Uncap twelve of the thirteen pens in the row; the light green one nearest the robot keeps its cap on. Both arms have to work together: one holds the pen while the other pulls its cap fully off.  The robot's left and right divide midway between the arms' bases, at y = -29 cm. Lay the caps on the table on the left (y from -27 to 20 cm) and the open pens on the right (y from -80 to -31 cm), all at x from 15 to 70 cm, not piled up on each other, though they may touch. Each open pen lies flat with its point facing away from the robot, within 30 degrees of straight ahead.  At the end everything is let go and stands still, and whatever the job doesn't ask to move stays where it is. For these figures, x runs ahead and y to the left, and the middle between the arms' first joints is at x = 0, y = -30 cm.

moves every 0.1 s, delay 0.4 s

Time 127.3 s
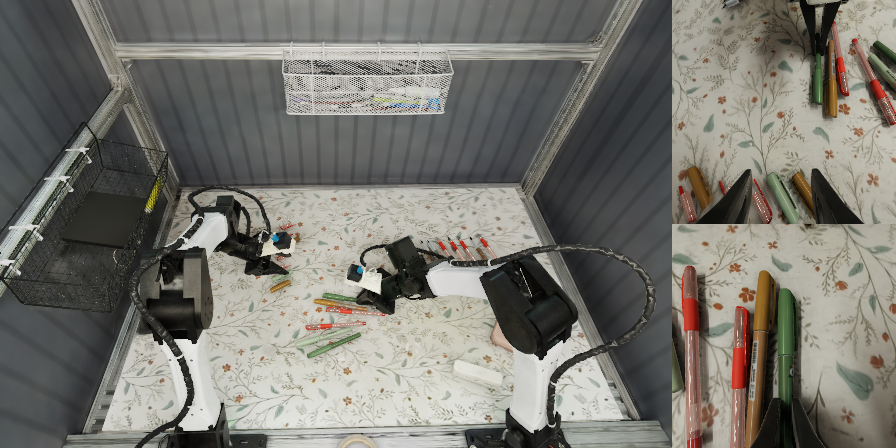C550 R515716374432573510516501599010 L470695389575566507493518402046

R512455514502505502500 L534508495502505499500
R512458515501504502500 L527507496501504499500
R513456518501505503500 L530508495501504499500
R512459516501505503500 L530509495500504499500
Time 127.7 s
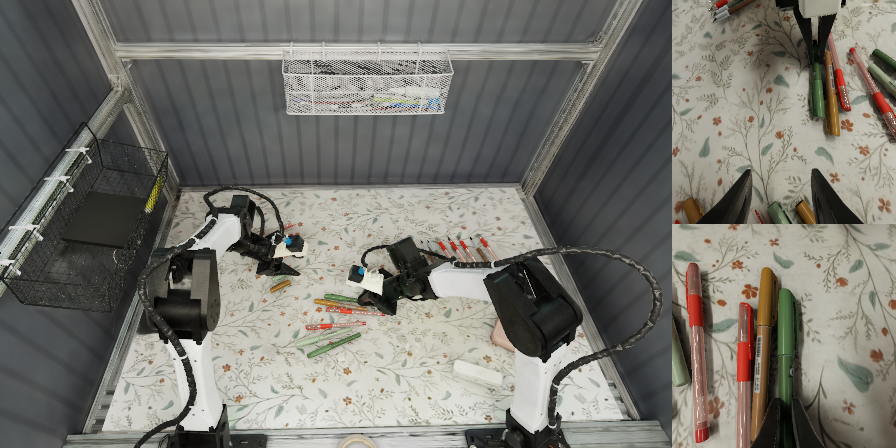C550 R516714373433574511516500599010 L481696388575566503485521403046

R510463511501504503500 L526510496500503500500
R505467509502502503500 L523510495
R500471507504501504500 L519508495
R498473507505501504500 L515507495
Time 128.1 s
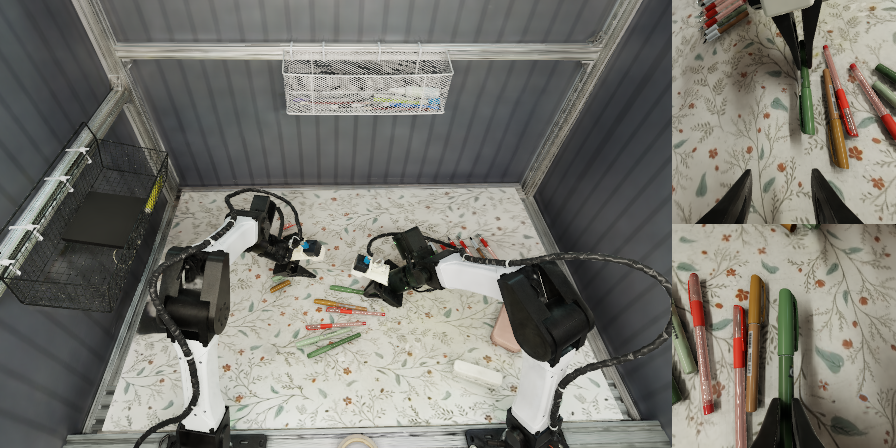C550 R521708376435575512521503598010 L491696387576565501479525406046

R498473508505500505500 L512507496
R497473508506500505500 L510505497
R497473508506500505500 L508503497
R496474508506500505500 L507503497
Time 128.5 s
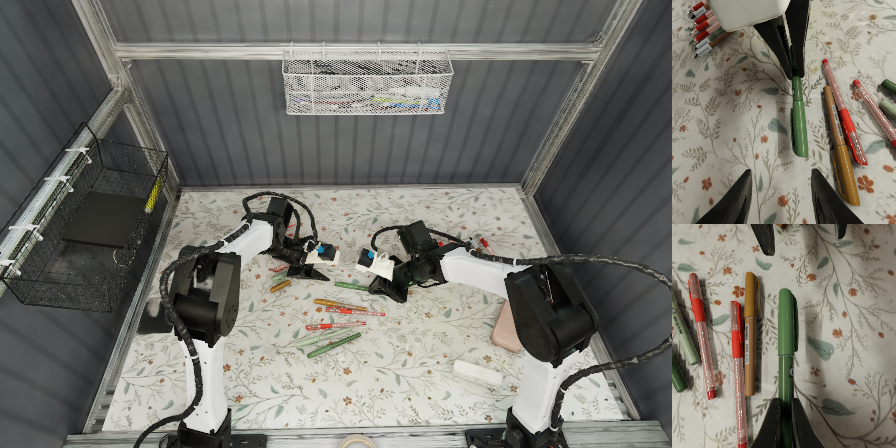C550 R522706377437577510523506597010 L498698385576565498476525406046

R497481507504500504500 L507502497
R498492503502500503500 L507502497
L505502497
R499502498 L502501497
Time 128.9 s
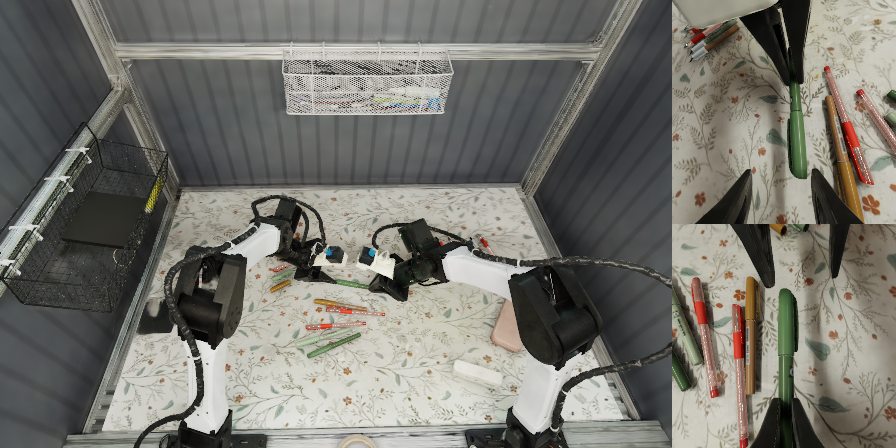C550 R522702378435575513523503597010 L502700385576565498476524406046

R499503498 L500501498
R500503498 L498500498
R500504498 L498500498
R500504498 L498501498
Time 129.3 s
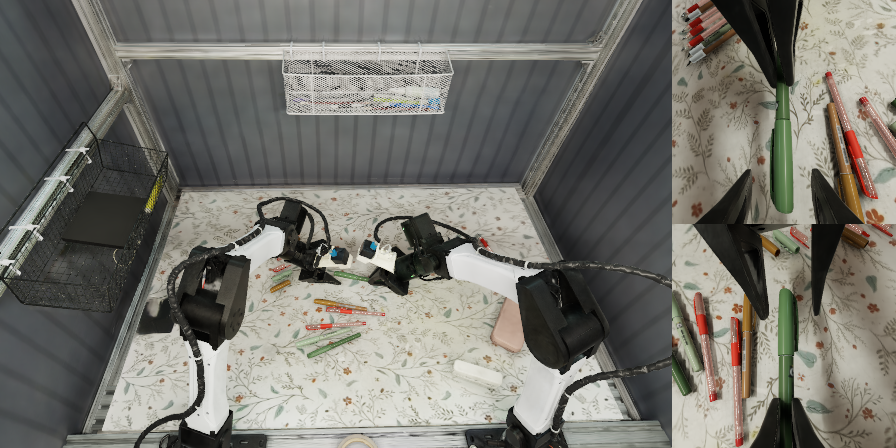C550 R522699379434573515523501597010 L504700384576565498477524406046

R500503498 L499499498
R500502499 L499497500
L500495500
L500494501
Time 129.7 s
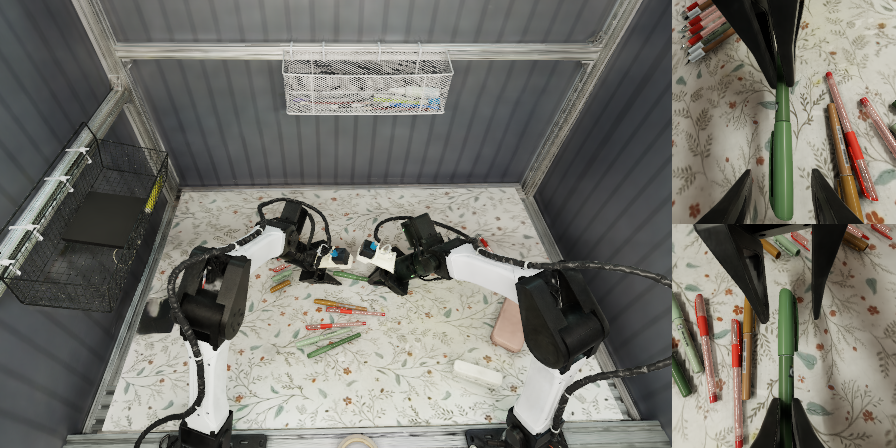C550 R522699379433573515523501597010 L504701384576565498477523405046

L500494500
L500495500
L500498500
hold
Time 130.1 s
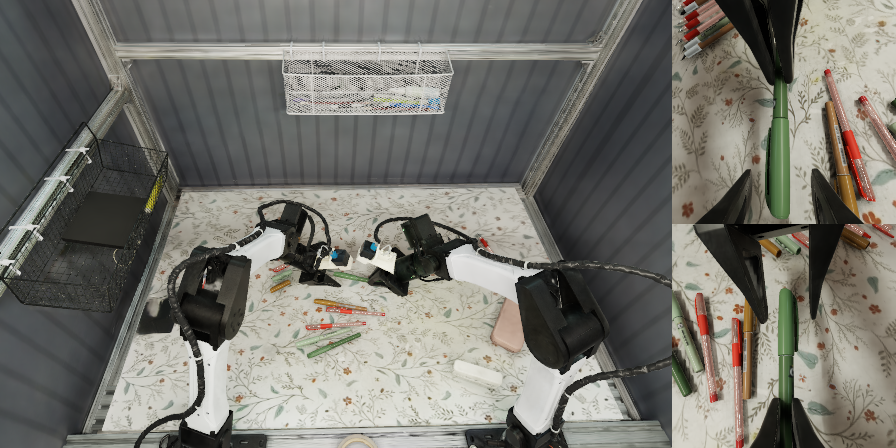C550 R522699379433573515523501597010 L504701384575566498478522405046

hold
hold
R501501500499500499490 L500501500500500500460
L500501500500500500460
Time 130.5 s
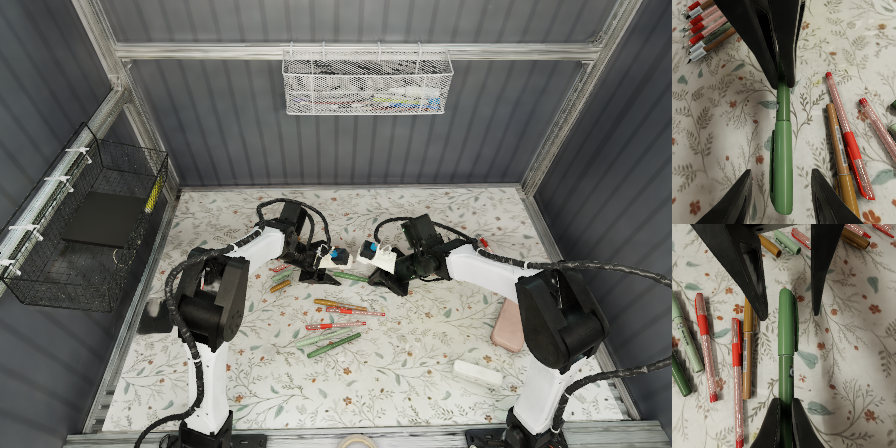C550 R522699379433573515523501597010 L504700384576565499478524405046

L500501500500500500475
L500500500500500500487
L500500500500500500487
L500500500500500500487
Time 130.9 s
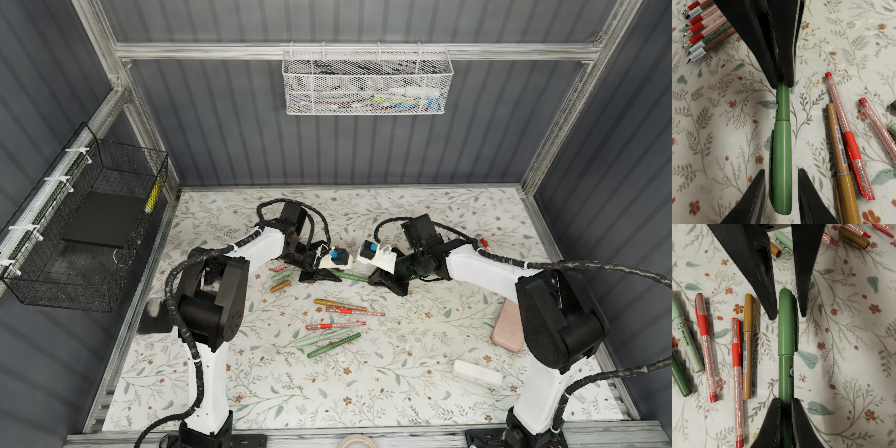C550 R522699379433573515523501597010 L504700384576566499478524405014

R507505499497502497491 L493501504500498502490
R514509497495504494491 L486502508501496505490
R520512495493505491491 L480503511501494507490
R527516493491507488491 L474504515502492509490
R534518491490508486491 L467504519502490511490
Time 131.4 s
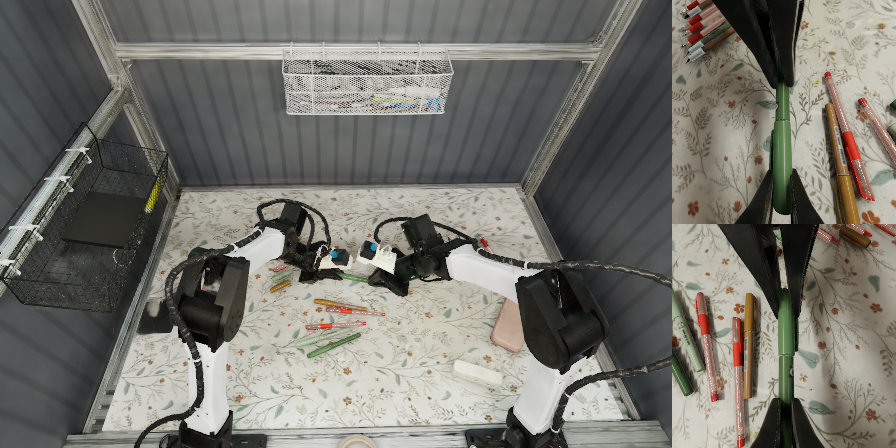C550 R522699378433573514523502597010 L504700383575566499478524405014

R540521489488509484491 L461505522503489514490
R548518487489509484491 L452501524503489514490
R556514486489509484491 L444497526503489513490
R563516496490517485491 L435501521500482511490
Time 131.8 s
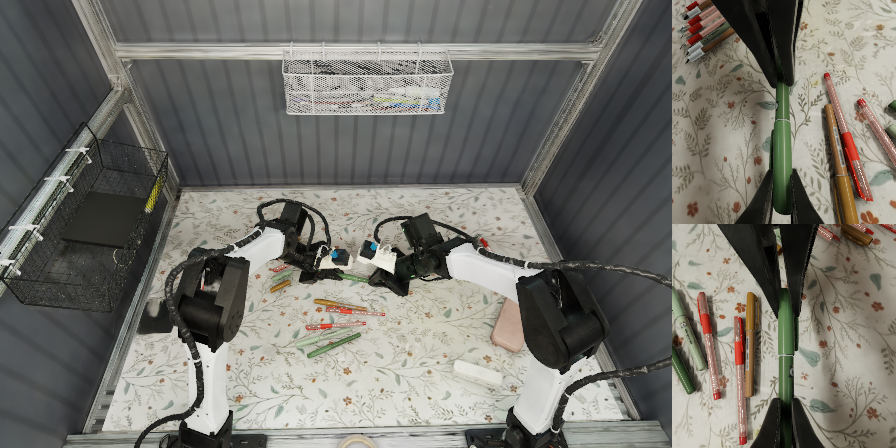C550 R522699378434574514523503597010 L504700383576565499478523405014

R557516506494522489491 L438502509498478506490
R538509517500523495491 L458502489495480500490
R529502526505525499491 L471502484494481497490
R526497534508527501491 L471502490494479495490
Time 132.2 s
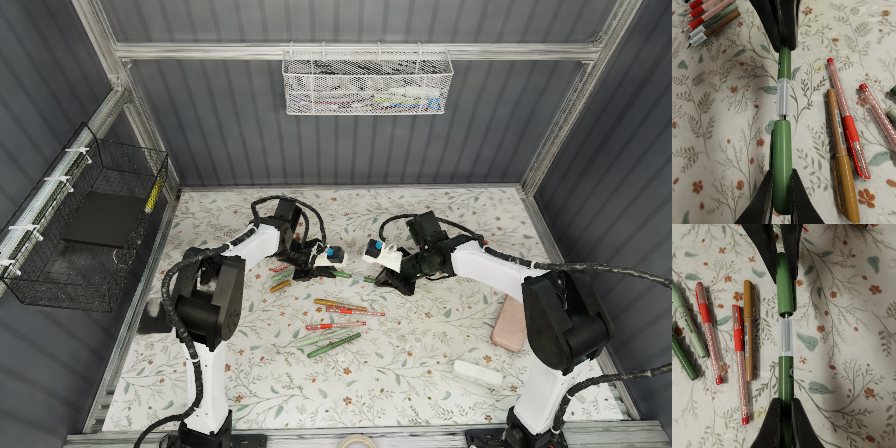C550 R533701378442580513532508594010 L492700389570571507486523404014

R528495539510529501491 L467502493494477494490
R528494541510529502491 L467502493494477493490
R527493541510529502491 L469502492495477492490
R528494541511529502491 L472506493495477492490
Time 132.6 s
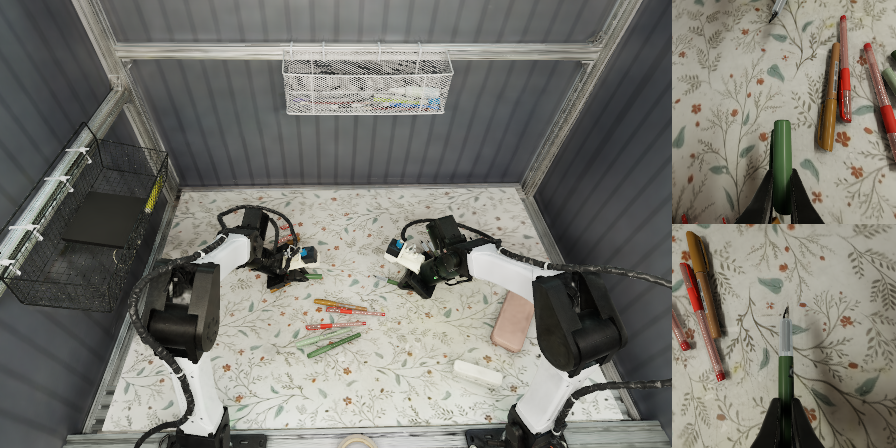C550 R544706381449583522552509585010 L479702382567572515506515401014

R529496541510530502491 L474509494495478491490
R529502539510530502491 L481515498496480492490
R530507539509531502491 L486520502497482492490
R526519532508530501491 L493518505499488494490
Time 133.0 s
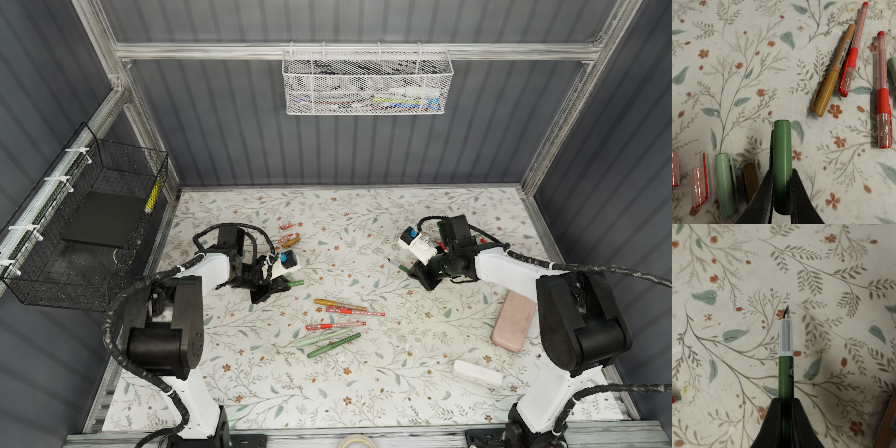C550 R551705391457581540573505568010 L468705377565571526531506405014

R523527527508529501491 L496514509501493496490
R517526519507521501491 L498509510502496497490
R512520516507514500491 L499508507501498498490
R508507514507508500491 L499507503500499498514
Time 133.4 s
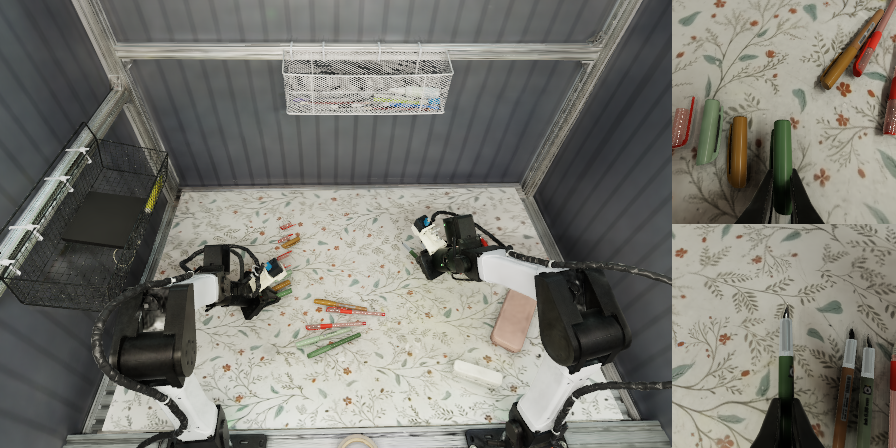C550 R558707401468577555588503547010 L462712374563570534549498413014

R505500512507506500491 L499506502499499498513
R505500508505504500514 L500491501500503498511
R504501505504503499509 L501477501500506499500
R504503504503503499507 L501474501500507499500
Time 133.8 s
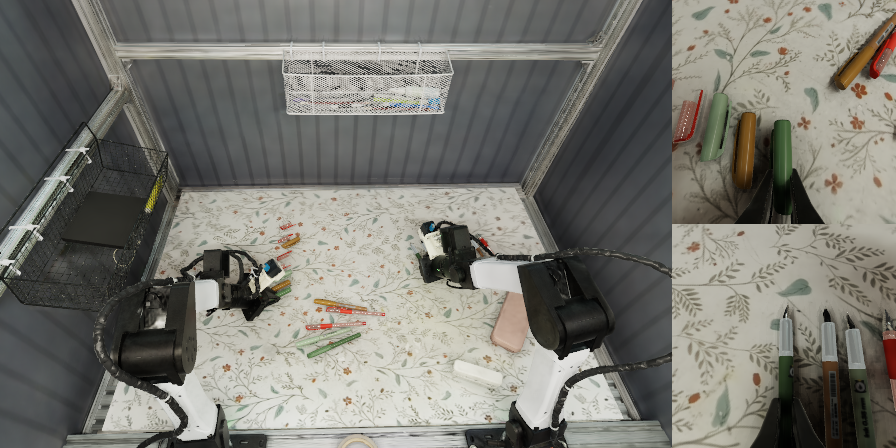C550 R562715404476576560594503533010 L462713376563568538551500414015

R501489501503499499500 L503471504504512499500
R498474498502496499500 L504473500505516500500
R495466496502493499500 L505478499505517500500
R483462490503486499500 L508479500505521500521
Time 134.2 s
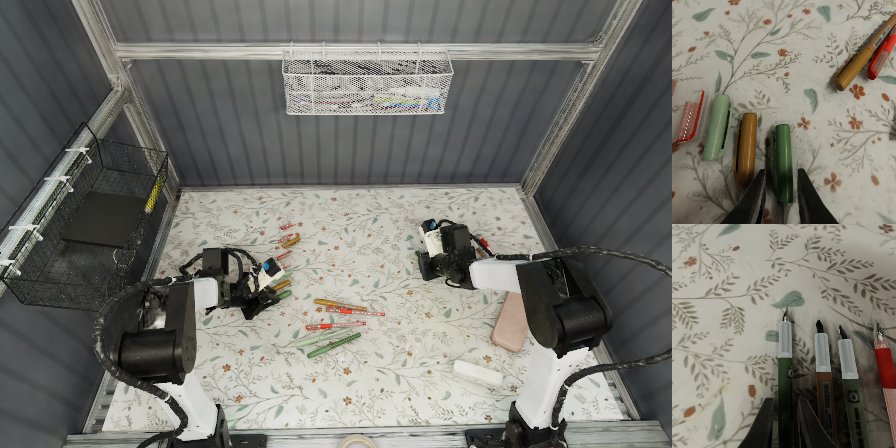C550 R562715405477574563595503532019 L462710377563569536549499413026

R471463486503480499500 L511482500505523500521
R471473486502481499500 L510488499503520499511
R465482480501478499500 L513490498503521499500
R463486477502476499500 L516491498502522500500
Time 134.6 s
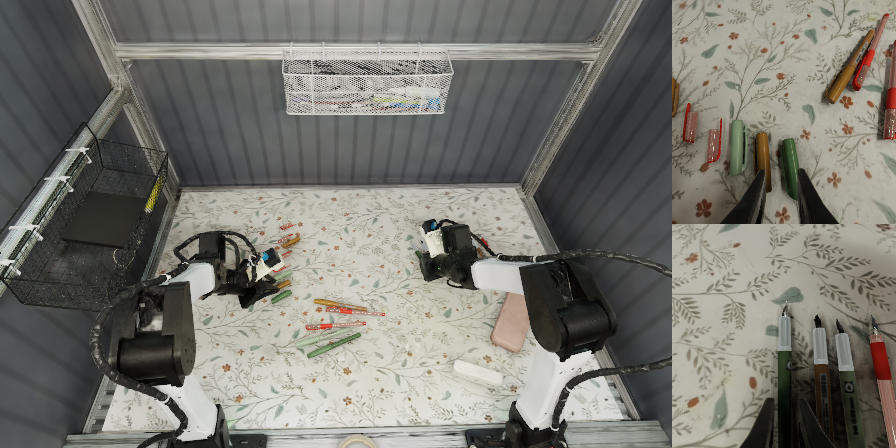C550 R562711403476575562594502534019 L463702379567567531537506407035

R469485481503480500500 L515492499502519499500
R465485478503478500500 L517492500503521499500
R464488475502476500500 L518492499503522499500
R469490477502479500500 L515493501502519499500
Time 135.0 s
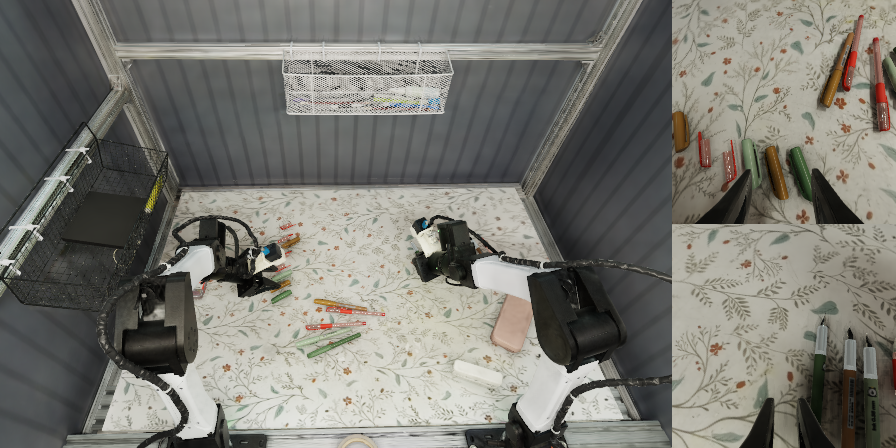C550 R553708398466576556586501551019 L464698382571567523519513403046

R466490475502478500500 L512496496500513499500
R464489474502476500500 L507499491497508498500
R469489477502479500500 L505500492497505498500
R466488475502478500500 L504499495497503498500
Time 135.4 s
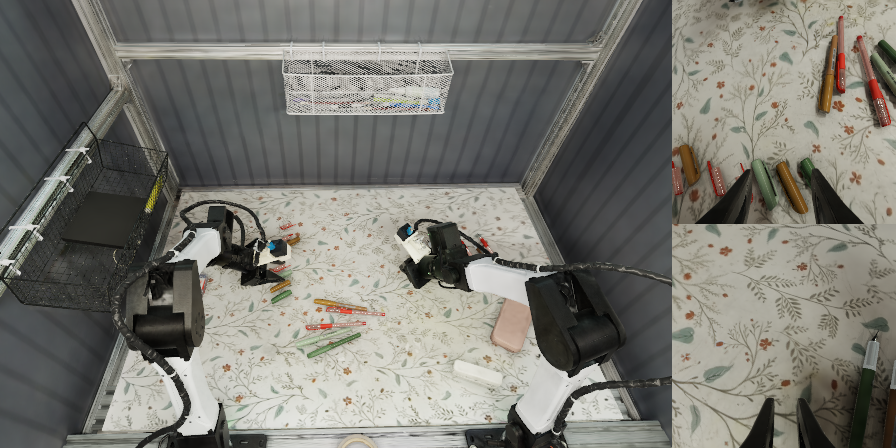C550 R543707393456576549575500566019 L469695386573567513500520402046

R464487476502476500500 L504499497498502497500
R468486481503479501500 L503499497498502498500
R466488479502478501500 L503500498
R466494476501477501500 L502500499
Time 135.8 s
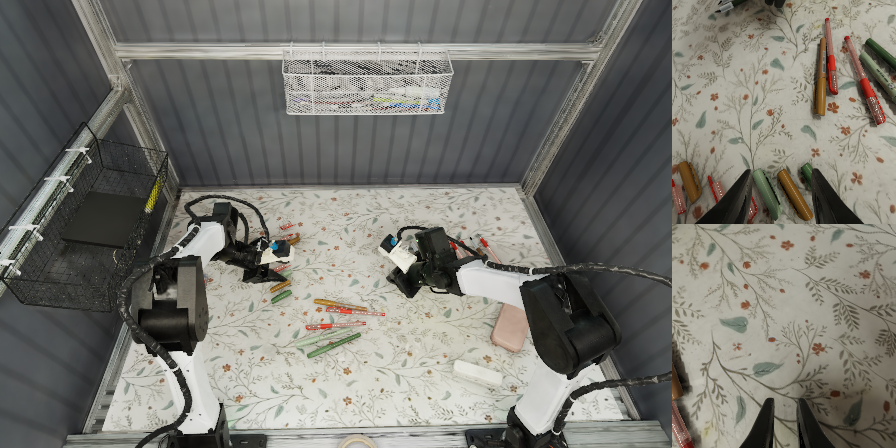C550 R535708386450577539562500579019 L469695384573567509495519402046

R470496477500479500500
R471500478500480500500
R476503480500482500500
R477503482500483500500
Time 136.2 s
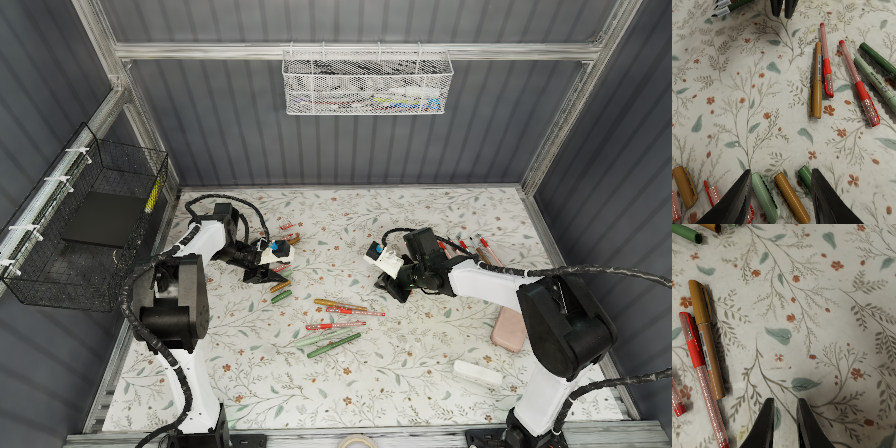C550 R525705380443576531546498589019 L470695383575566507494518402046

R479503484499484501500
R483499488500487501500
R488500491500490501500
R491502492500492501500
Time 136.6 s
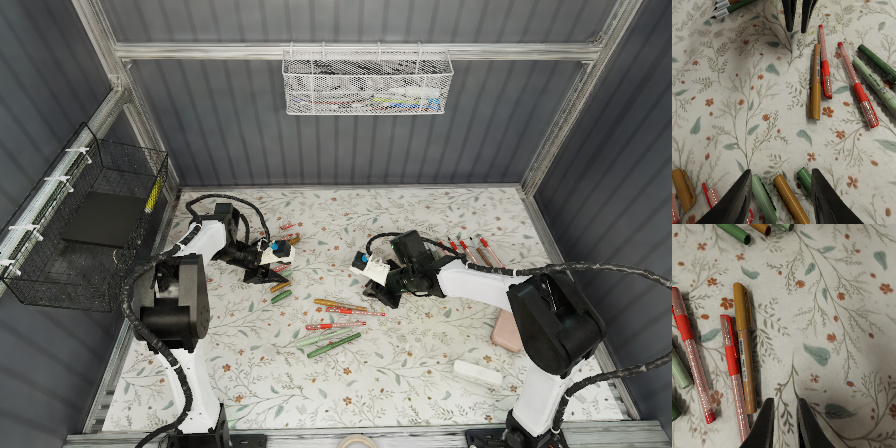C550 R518707375440577521531498595019 L470695383575566507493517402046

R491504493500493501500
R491505493500493502500
R491504493500494502500
R491503494500494502500
